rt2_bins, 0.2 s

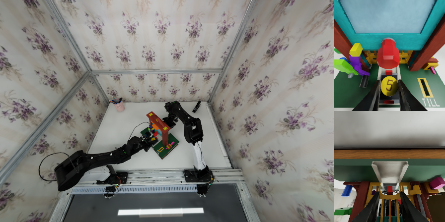R 327 -69 111, -32 37 -87, -76 -65 0, 35. L 237 32 111, 59 -69 -42, -76 -65 -1, 31. Camera -128 -71 883, 65 -1 -76, -2 -100 0

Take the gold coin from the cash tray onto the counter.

0 128 128 128 128 128 128 145 121 125 130 152 126 114 255
